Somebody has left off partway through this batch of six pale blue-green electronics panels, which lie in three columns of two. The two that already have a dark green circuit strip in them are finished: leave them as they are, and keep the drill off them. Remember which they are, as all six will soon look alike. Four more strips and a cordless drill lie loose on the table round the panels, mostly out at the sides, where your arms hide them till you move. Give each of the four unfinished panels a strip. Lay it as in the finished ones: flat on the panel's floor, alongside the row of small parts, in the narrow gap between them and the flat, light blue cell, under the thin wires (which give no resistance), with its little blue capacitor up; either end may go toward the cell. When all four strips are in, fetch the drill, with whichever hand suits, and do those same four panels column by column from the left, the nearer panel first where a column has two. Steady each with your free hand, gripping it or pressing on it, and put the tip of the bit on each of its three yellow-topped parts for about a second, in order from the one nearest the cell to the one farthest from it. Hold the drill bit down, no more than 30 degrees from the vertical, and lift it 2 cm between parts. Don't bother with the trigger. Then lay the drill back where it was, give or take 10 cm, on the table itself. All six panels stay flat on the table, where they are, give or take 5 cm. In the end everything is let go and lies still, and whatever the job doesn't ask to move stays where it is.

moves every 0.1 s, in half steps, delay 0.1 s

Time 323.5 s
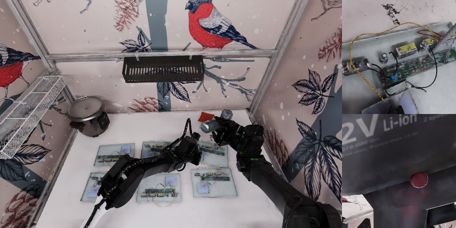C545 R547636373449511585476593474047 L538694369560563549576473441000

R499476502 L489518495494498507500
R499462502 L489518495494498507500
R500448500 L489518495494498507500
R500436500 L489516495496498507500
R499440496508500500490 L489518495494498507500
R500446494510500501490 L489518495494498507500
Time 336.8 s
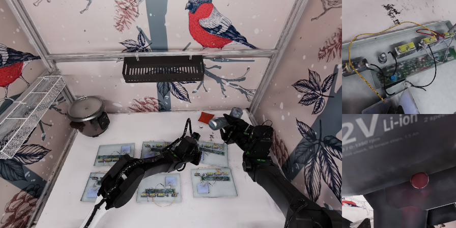C545 R556632374456506590473594480047 L538694369560563549576473441000

R500450500 L489518493494500507500
R501446498502500501490 L489518493494500507500
R499416496506500500490 L491486494494500507500
R500388492513500499490 L493454496494500507500
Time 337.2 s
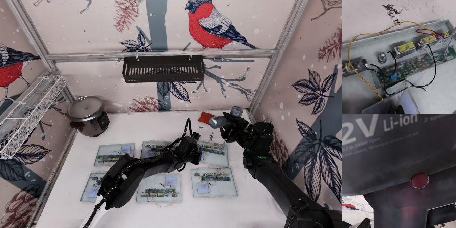C545 R556631375456510589473593476047 L538694369560563549577473441000

R498360491519500499490 L495424497494500507500
R499336487525500498490 L499392498
R499362481525500498490 L501394502
R500398477521502499490 L507396506508500492500
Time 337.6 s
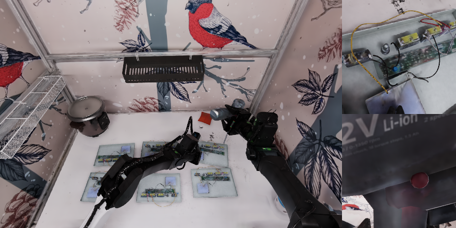C545 R556618377456508589473594478047 L535695367553573543579476444000

R499432473515502500490 L512394511514500485500
R499448473511500499490 L517394515517500484500
R499444473515500500490 L518394517517500482500
R499434473519500499490 L518394517517500482500
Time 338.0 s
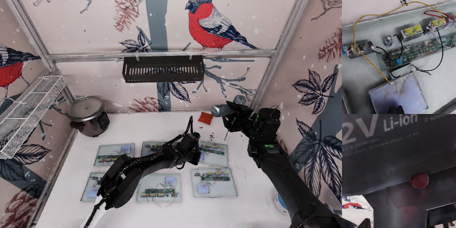C545 R556618377456510589473593476047 L534695366551575542580477444000

R491446479517494484490 L520394518517500482500
R483468485510488470490 L522400520518500480500
R478498496503482457490 L520418518517500484500
R473530499496476451490 L519446515512500487500
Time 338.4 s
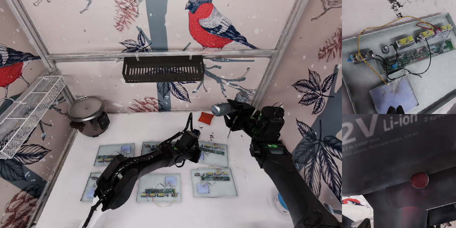C545 R556612375456510589483597481047 L535685367554571545579475443000

R471552499491472454490 L485470502508498494500
R471566499486472459490 L449486489504496499500
R473574501483472462490 L422492475503496505500
R479562503486478474490 L439492488
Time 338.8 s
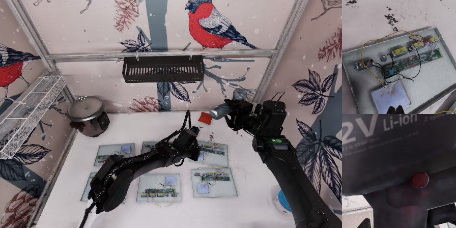C545 R554615374451521585506598479047 L530681365555569547579475444000

R480556497488476474490 L440492493505496503500
R481550493490474475490 L434502485503496505500
R480548491491470471490 L412514471499496510500
R483540494493474480490 L436508483500496506500
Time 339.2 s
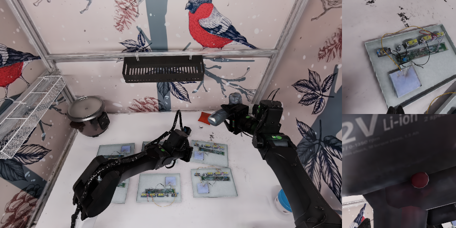C545 R553620372448532580520595476047 L520678362553568550581477446000

R486544490493472480490 L437502488503496505500
R489550485491470479490 L432504482502498507500
R489554480490466477490 L414512471501496511500
R491548485490474483490 L435510481500498508500
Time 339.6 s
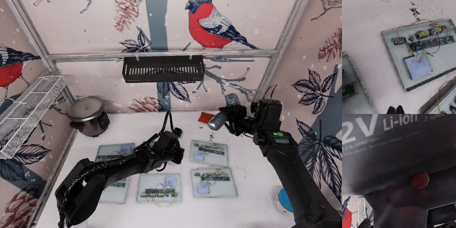C545 R552622370445538575534591478047 L509675359551569552583479448000

R495548478490472483490 L436506483502498507500
R499552473490468483490 L431510478502498509500
R502554468489464479490 L413516469499498510500
R496546474489470487490 L437514479498498508500
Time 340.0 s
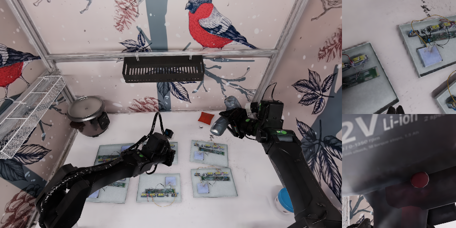C545 R555626368445545570547586481047 L499673356548568555584481449000

R500550469489470487490 L437510479500498508500
R503554464491466487490 L432516474497500510500
R511560457490464483490 L413524463495498513500
R505550466490470491490 L434520475496498509500
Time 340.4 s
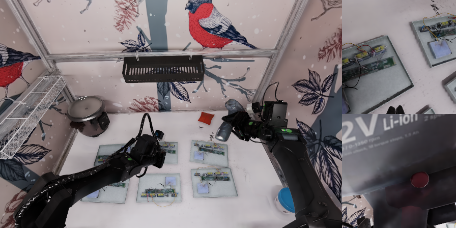C545 R559629364446552566560579487047 L488670354545567558586484452000

R504552468490470491490 L437520471496500509500
R504556468490468489490 L432526466493500511500
R511560466489466485490 L414530459491500512500
R504552470487472495490 L436526467491502510500
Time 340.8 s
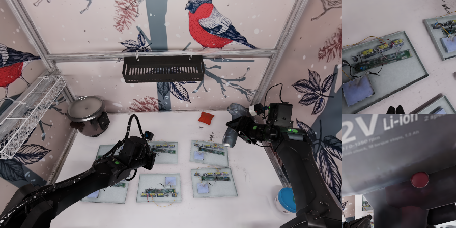C545 R564633362449558563571570494047 L477668352541567562588487455000

R505556472487474493490 L441524466491502510500
R507560473486474490490 L436530461489504512500
R516566471485472486490 L417534454489502512500
R508560475483478494490 L440532462489502510500
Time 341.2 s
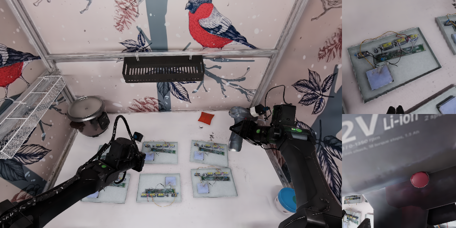C545 R568637360452563561580560502047 L466666349538567564590490458000

R508564475481478493490 L445532459489504510500
R507564473481476493490 L441534458487504509500
R511568474480474489490 L421534453485502511500
R503560474480480497490 L444532461485504509500
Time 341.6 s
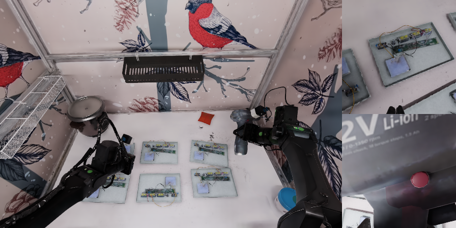C545 R574641360457569558588547509047 L454664346534567567592493461000

R503562474478480496490 L449532460486506507500
R501564471476476496490 L444538454485508509500
R505570472475474493490 L424538449485504509500
R497564470475480502490 L451534458486506507500
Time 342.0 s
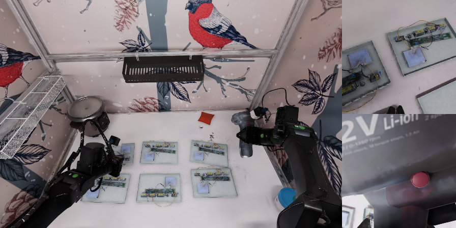C545 R579645360463574555593535516047 L443662343529567568593496464000

R496564468473480501490 L455534457486508505500
R495564466473478501490 L450536456484508504500
R498570467472474497490 L430534451484506504500
R492564467472480505490 L459532458485508502500
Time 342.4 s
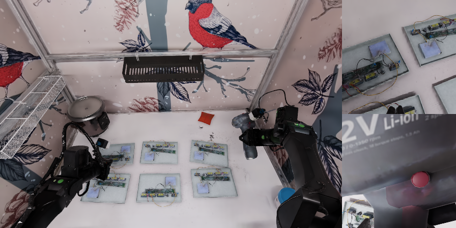C545 R583650361468579552595522524047 L431661339525567570594500467000

R491566464470480505490 L466532458485512502500
R491564463468480502490 L460534456483512502500
R493568463467476500490 L438528453485506502500
R487560462467482506490 L464524462488508499500
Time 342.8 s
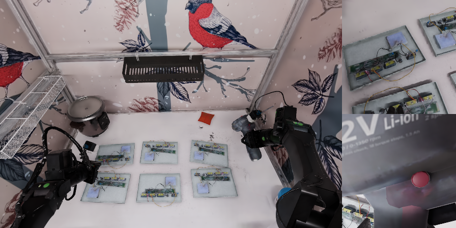C545 R586654361474584548594511532047 L420661335520569570595503470000

R490570458464476503490 L499520473491514496500
R495578455461472498490 L519520482491516494500
R499584454458466493490 L520520487491514494500
R501590451457464491490 L517518490491510494500
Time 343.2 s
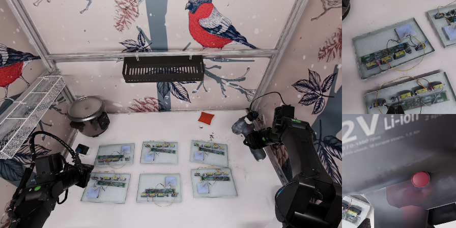C545 R591658363481588543590499543047 L418662333521570569595504468000

R489578446459472500490 L517518490491508494500
R484572442458474503490 L512518493491506494500
R482566444457474505490 L510514494493504494500
R479566445457476507490 L505510497495502497500
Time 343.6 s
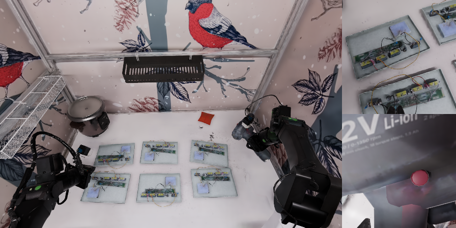C545 R595663363488592536582489556047 L419663332524571566594501465000

R474564442458484512490 L502506499
R471564437457488516490
R470562434457488516490
R469564436457488516490
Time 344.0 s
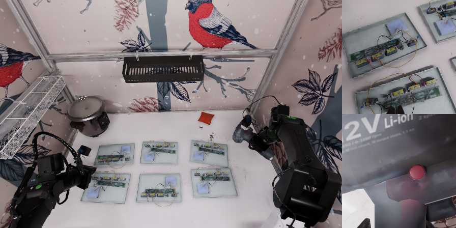C545 R598665364493594533575484564047 L420664332525571565593499464000

R469564436455488515490
R469566436455488515490
R465560435456492518490
R459556434457496522490
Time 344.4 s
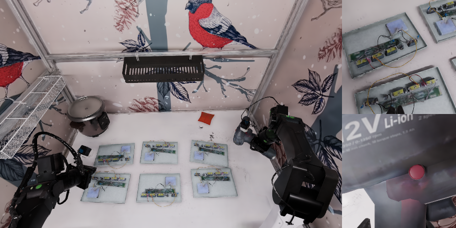C545 R600668364497595530569481569047 L420664332525572565593499464000

R456552433459500524490
R454550432458502526490
R452550432458504526490
R452550432458506526490
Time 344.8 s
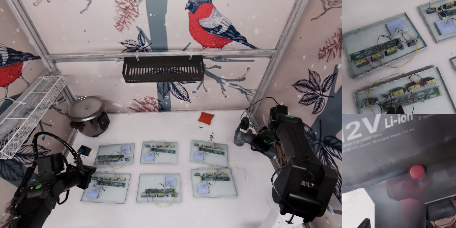C545 R601668364497596529568481571047 L420664332525572565593499464000

R454546432460504527490
R457534435465504524490
R464520441472504520490
R470510449478504515490
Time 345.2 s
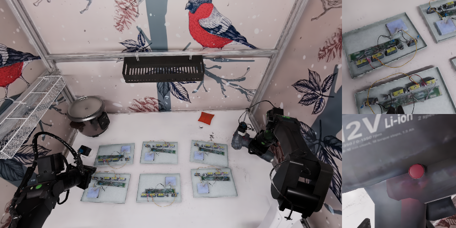C545 R598673361492598520570491571047 L420664332525572565593499464000

R475508454480502511490
R480508458483500510490
R485506463486498507490
R491504471488498505490
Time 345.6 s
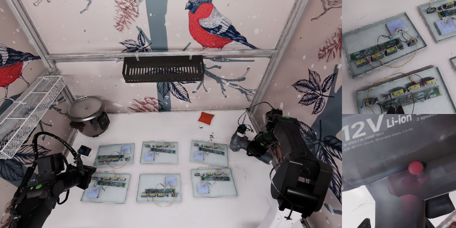C545 R595674358488598515571498571047 L420664332525572565593499464000

R495500478491498502490
R499498489
R501496496
R502496499
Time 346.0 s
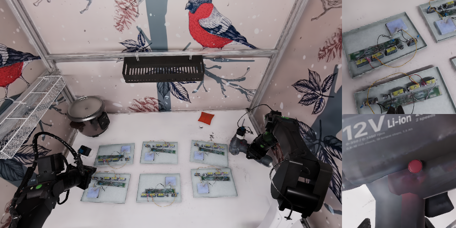C545 R594675356486598511571502571047 L420664332525572565593499464000

R502496501
R525516500 L500498500500500500540
R547536502 L500498500500500500540
R557548503 L500500500500500500540
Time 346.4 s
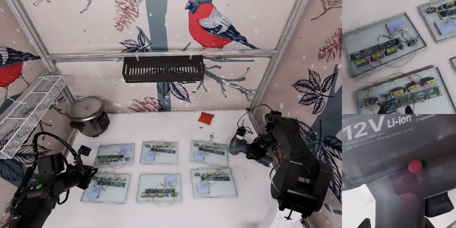C545 R595675356486598512570501572047 L420664332525572565593499464039

R571566504 L500498500500500500521
R573580505 L500498500500500500513
R561580505
R540580504
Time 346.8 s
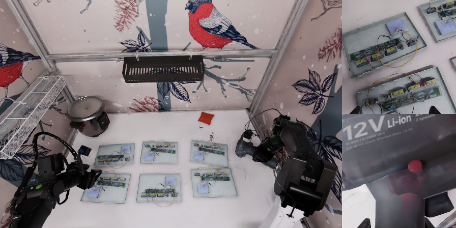C545 R606683355487598512571501570047 L420664332525572565593499464060

R522574504
R514568504
R509560504
R509554504
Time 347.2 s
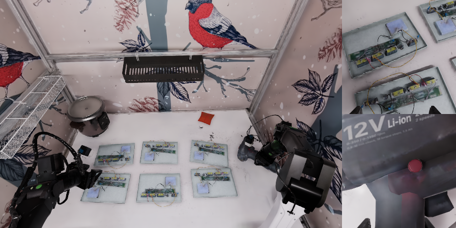C545 R609690355487598512570501571047 L420664332525572565593499464060

R507550504
R506546502
R502546499
R503544497
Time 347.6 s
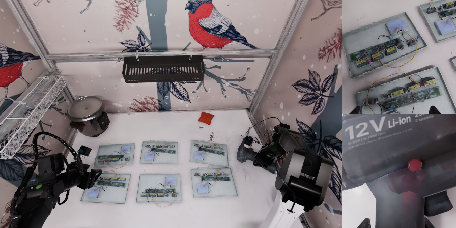C545 R609693356487598514570499572047 L420664332525572565593499464060

R503550495
R504552493494502500490
R503550490494502500490
R505548489492502500490
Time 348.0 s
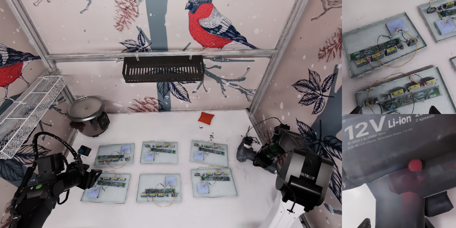C545 R609694357486598516570498572047 L420664332525572565593499464060

R505544487490502499490
R505544487490502499490
R505544487490502499490
R505544487490502499490
R504542486490502499490
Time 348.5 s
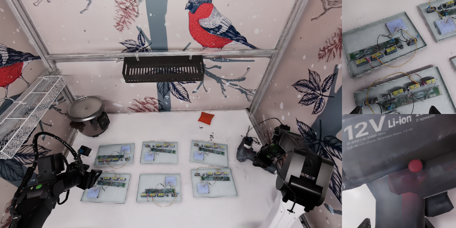C545 R609695357486598517570498572047 L420664331525572565593499464060

R503540488490502499490
R503534488490502497490
R503526490490502497490
R503522490490502497490
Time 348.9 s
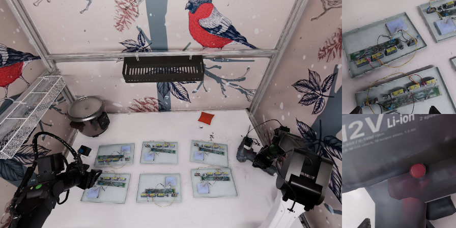C545 R609697357485597516570499572047 L420664332525572565593499464060

R503522488490502497490
R501516490493502496490
R501512490493502496490
R501512490493502496490
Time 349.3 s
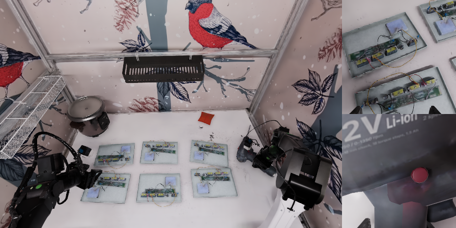C545 R610698357485598516570499571047 L420664332525572565593499464060

R501512490493502496529
R501512490493502496529
R501512488492502498525
R495508478488500499500
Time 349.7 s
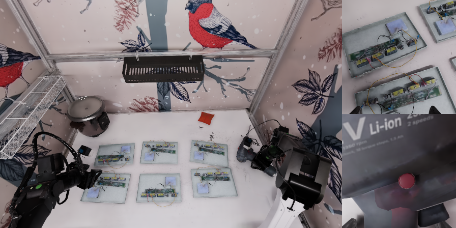C545 R610699359487598518570496571075 L420664332525572565593499464060

R496504476489500501500
R495504478489500501500
R495504478489500501500
R495504478489500501500
R495470478489498501500
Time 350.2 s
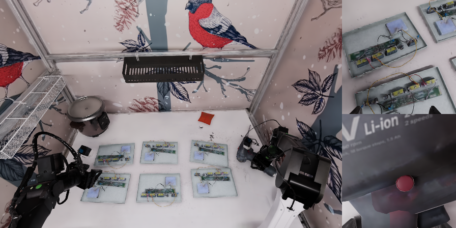C545 R610699359487598518571496570075 L420664332525572565593499464060

R495436478489498501500
R489404479491498502500
R485382486
R459378483
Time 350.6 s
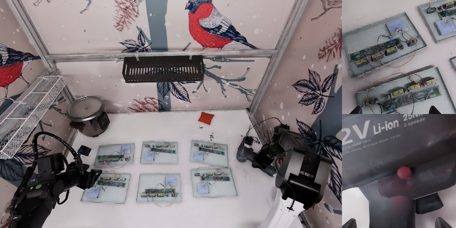C545 R610693358487598514571499571075 L420664332525572565593499464060

R437378481
R443408479
R466436479
R492460477
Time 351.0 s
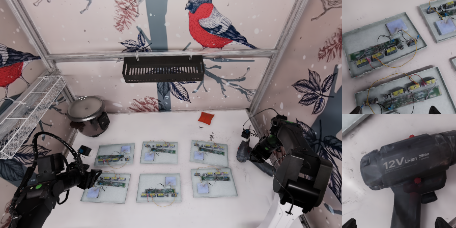C545 R602681359486598514569500572075 L420664332525572565593499464060

R501466482
R502466484
R504466486
R503466490
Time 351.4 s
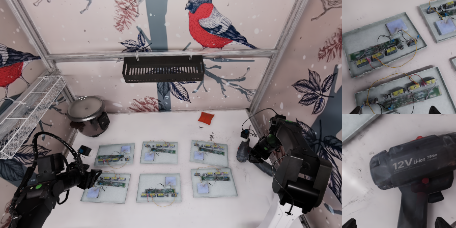C545 R601681357485598512569502572075 L420664332525572565593499464060

R503472495
R503484497
R503498497
R502506499
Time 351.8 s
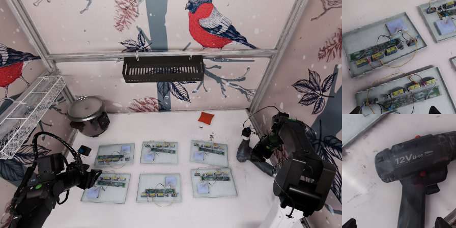C545 R601677356486598513570500572075 L420664332525572565593499464060

R502506501
R501506502
R499506502
R499506502
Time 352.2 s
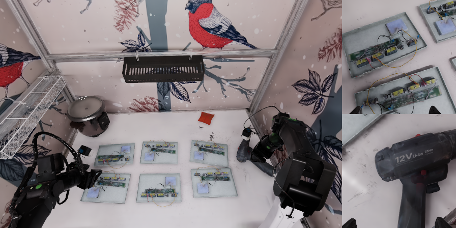C545 R602677356486598513570500571075 L420664332525572565593499464060

R499506502
R499504502
R499504502
R499504502
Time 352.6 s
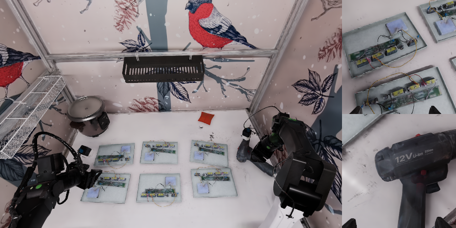C545 R602677356486598513570500571075 L420664332525572565593499464060

R499504502
R499504502
R499504502
R500504500
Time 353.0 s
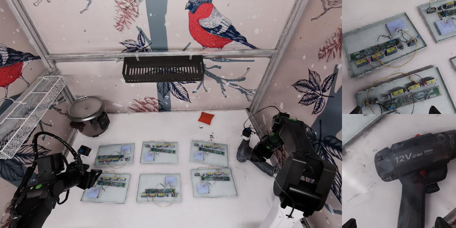C545 R602676356486598514570500571075 L420664332525572565593499464060

R500504500
done
